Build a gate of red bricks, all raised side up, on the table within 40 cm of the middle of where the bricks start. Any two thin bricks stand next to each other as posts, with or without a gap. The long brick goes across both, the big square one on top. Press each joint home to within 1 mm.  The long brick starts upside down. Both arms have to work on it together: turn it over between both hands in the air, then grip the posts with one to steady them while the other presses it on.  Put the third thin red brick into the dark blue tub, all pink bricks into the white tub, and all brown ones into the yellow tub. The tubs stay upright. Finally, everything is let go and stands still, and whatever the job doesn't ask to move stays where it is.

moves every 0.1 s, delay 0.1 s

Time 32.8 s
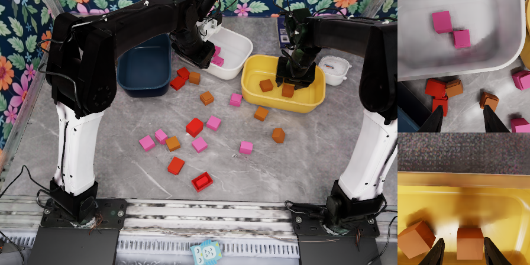C562 R570667382504599515598499479050 L501649388521594528577502436051

R476450489500488500500 L477487465501505500500
R471455486500485500500 L476487464501506500500
R469462481498484500500 L476488463501506500500
R465471479498483500500 L476488463501506500500
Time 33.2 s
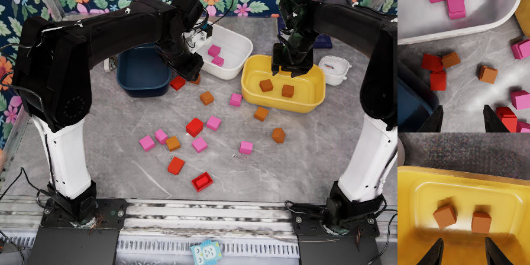C562 R561653382502598518600500493051 L491648375519595524573502432051

R462476480498483500500 L476490462500505500500
R460481481499483500500 L476492461499505500500
R458485483499484500500 L474493460499505500500
R458490484499484500500 L473495458498505501500
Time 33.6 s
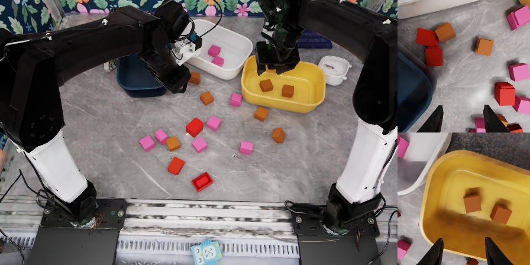C562 R549648379499598517600500509051 L484647365519596522571502429051

R458495485499485500500 L473496457497505502500
R473501488498490499500 L481496469498504501500
R473504488497490499500 L480498468497504501500
R470503488497489499500 L478500464497504502500
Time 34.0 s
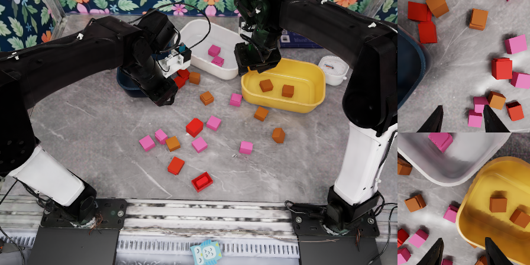C562 R535646376496598518597500524051 L477646355518596520567503426051

R462501488498486499500 L473501456496505502500
R470501488498488499500 L480499466497504502500
R471504487498488499500 L479500466497504502500
R471506488498488499500 L478503463496505502500
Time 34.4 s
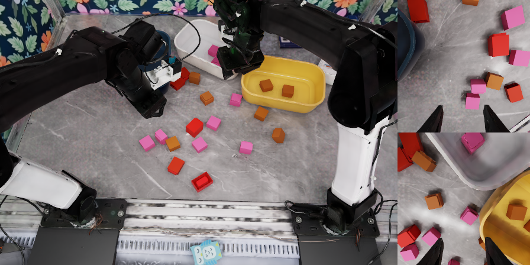C562 R524646374493598517593500537051 L471645346517597518565503424051

R465508489498486499500 L472506455495505503500
R472507489498489499500 L479503465496504502500
R479513490498490499500 L485512474496504502500
R487517493498492499500 L490521481496503502500
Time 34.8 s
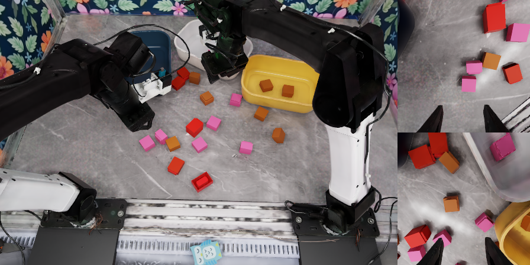C562 R514648373491598516588500547051 L464646337515598515561503421051

R487520496499493499500 L491526482496503502500
R486522496499493499500 L493521487498503500500
R486520495499494500500 L496515492
R490514495499495500500 L498509495
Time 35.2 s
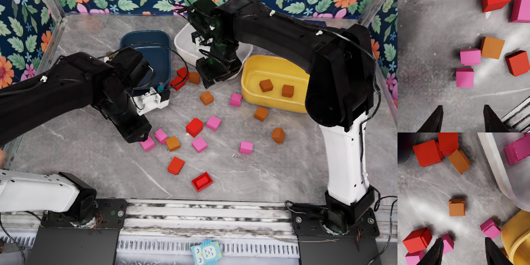C562 R512653373492599515586500552051 L462653332511599509560501420051

R495513496 L500508496
R497514496 L501508498
R498516496 L501509497
R498518496 L501510497
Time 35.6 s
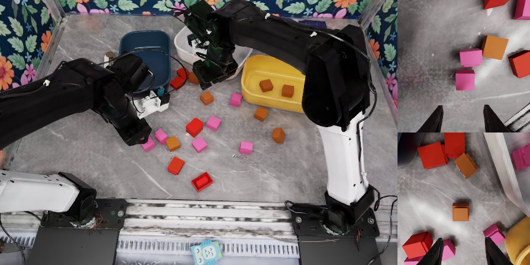C562 R510654374490598516584500554051 L462656332512599510559501419051

R498518496 L501511497
R498517495 L501512496
R499513495 L500509496
R499511495 L500506495
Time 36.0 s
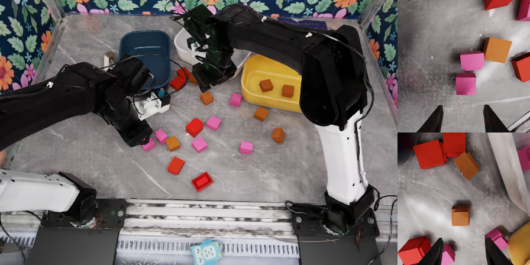C562 R509658374491598515584500554051 L462658333513599511559501419051

R499509495 L500504495
R500509494 L500504494
R500509494 L499504494
R500508494 L499505494
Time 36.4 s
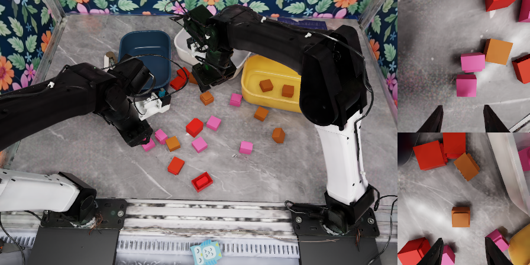C562 R509658374490598516584500554051 L462658333513598511559502419051

R500507494 L499503494
R499504496 L500501497
R499502497
hold
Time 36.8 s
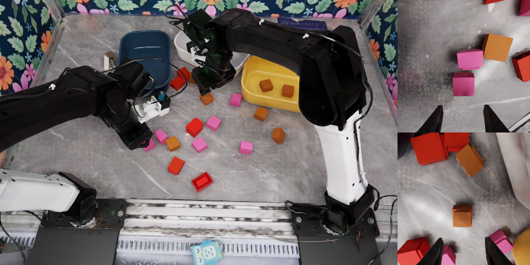C562 R509660373491599514584500555051 L462659332513599510559500419051

hold
hold
hold
hold
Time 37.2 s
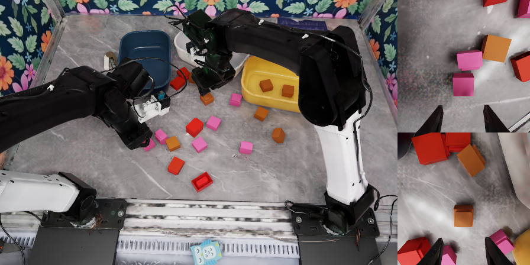C562 R509660372491599514584500555051 L462659332514599510559500419051

R499510502 L502510501
R498520503 L503520503
R498520503 L503519503
R497521504 L504517505
R496517505 L505512506
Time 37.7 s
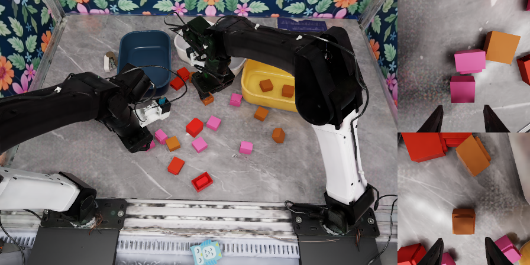C562 R509666372492599512584500555051 L462664332513599510559500419051

R496515506 L504512505
R497515505 L504512503
R497513504 L504511503
R497511504 L503510503
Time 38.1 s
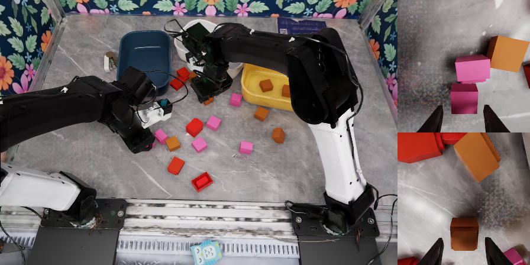C562 R508671373491599513584500555051 L463667333514598511558500419051

R498508504 L502509502
R499505503 L502510502
R500503502 L502511502
R500501502 L502511501
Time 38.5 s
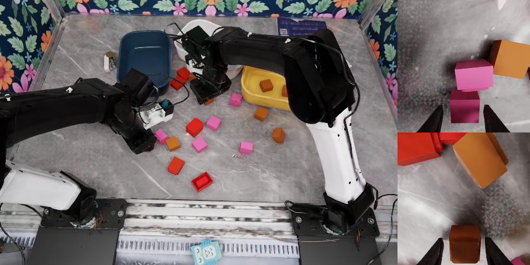C562 R508673374491599513584500555051 L463670333514598511558501419051

L502508501
L502505501
L501504501
L500504500
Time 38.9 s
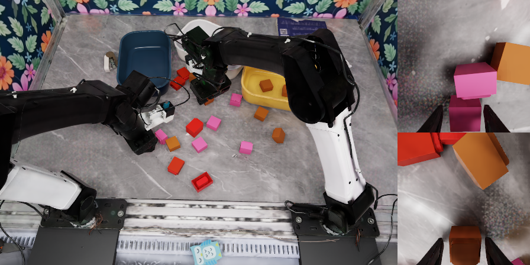C562 R508673374491599513584500555051 L464671334515598511558501419051

R500500501500500500468 L500504499
R500499501500500500468 L500503499
R500499502500500500483
R500499501500500500489
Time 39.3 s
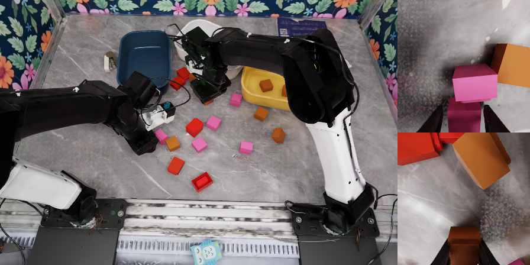C562 R508673374491599513583500555031 L464672334514598510559500419051

R500499501500500500489
R500499501500500500489
L499500500500500501468
L499500500500500501468
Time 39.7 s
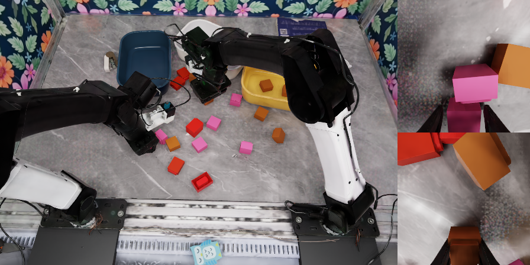C562 R508673374491599513583500555031 L464672333514598510559500419044

L499500500500500501483
L500500500500500500489
L500500500500500500489
L500500500500500500489
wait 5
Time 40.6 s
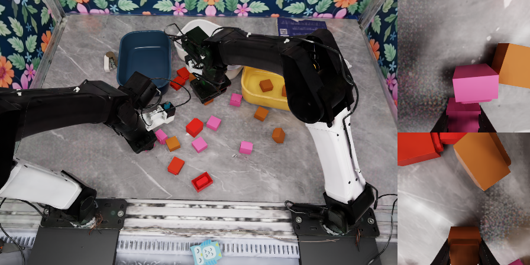C562 R508673374491599513583500555031 L464672333514599510559500419031

hold
R500486500 L501485501
R500472500 L501471502
R500450500500498500490 L506451513502498499490
R502435498499496499490 L510436523504496497490
R518431496498492498490 L513434531504494496490
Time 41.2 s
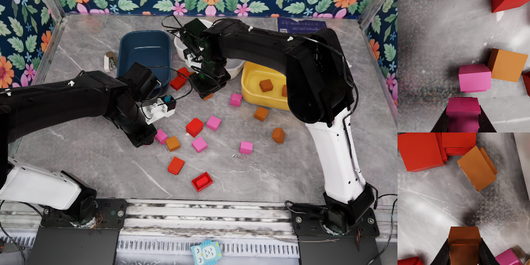C562 R506663376491599514583500556031 L467660338515598513560502420031

R534436492496489496490 L513439533503492497490
R550459488495489495490 L512458532501492498490
R556474491496490495490 L510475532499492499490
R555484492497491497490 L509485532499492499490
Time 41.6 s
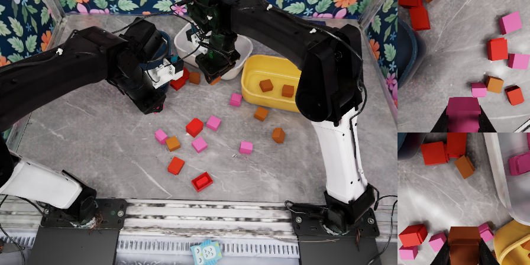C562 R514650376492599510578500563031 L473645349519596519564503423031

R537490493498492498490 L506489524500494499490
R533492495499492499490 L508490528502494498490
R534491496500491500490 L510492533503494497490
R541491495499491500490 L514494542504493496490
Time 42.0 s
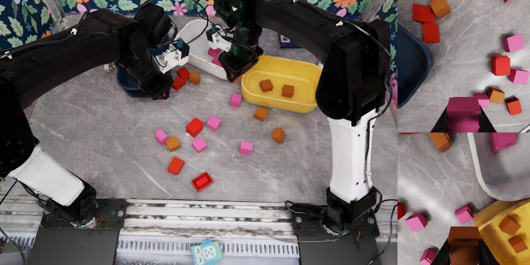C562 R528649375496600506574499567031 L477642357518596520568502426031

R533488499501493501490 L512495535504495497490
R534488500502493501490 L513493537505495496490
R535490497501492501490 L515491541505494496490
R540492496500491501490 L517491549506493495490
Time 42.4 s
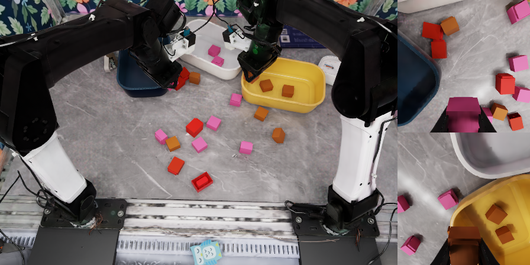C562 R540649375497600504570500571031 L482643367519596521571502429031

R532491498501492501490 L513493540505494496490
R533491498501492501490 L511494538505494496490
R534492496501491500490 L513493540505494496490
R539492495501491500490 L516492547506494496490
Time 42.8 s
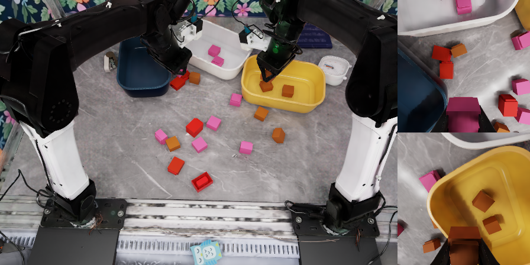C562 R553649375497600502565500576031 L489643379521594525575501433031

R532492496501493500490 L511494538505495497490
R533491497501492500490 L510495537505494497490
R534492496500491500490 L510494539505494497490
R541493494500491499490 L514493547505493496490
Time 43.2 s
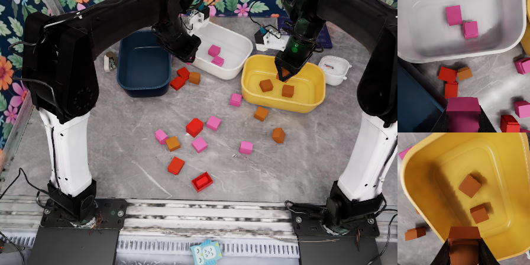C562 R563648376498600501561500579031 L494643389522593529577502436031

R534493493500493500490 L509495536504494497490
R529501492499492499490 L507498534503494498490
R526508493499490499490 L507499535502494498490
R528516493499489498490 L512498544504493497490
